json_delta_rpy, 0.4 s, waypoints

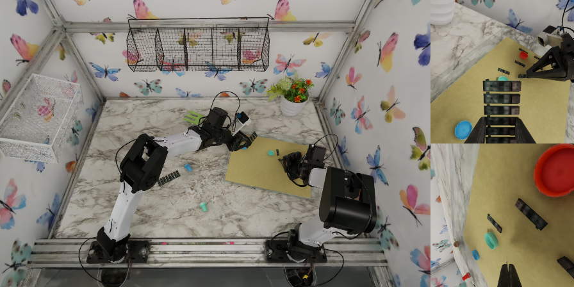R 342 -316 42, 68 29 -67, -63 -25 -74, 1. L 396 -158 112, 14 -87 -47, -92 -29 26, 31. Camera -142 -29 878, 57 0 -82, 0 -100 0

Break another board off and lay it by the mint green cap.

{"right": {"position": {"x": -2.2, "y": 0.6, "z": -5.4}, "rotation": {"roll": -0.2, "pitch": 0.7, "yaw": 0.9}, "grip": 0.00}, "left": {"position": {"x": 0.1, "y": -0.1, "z": 0.3}, "grip": 0.22}}
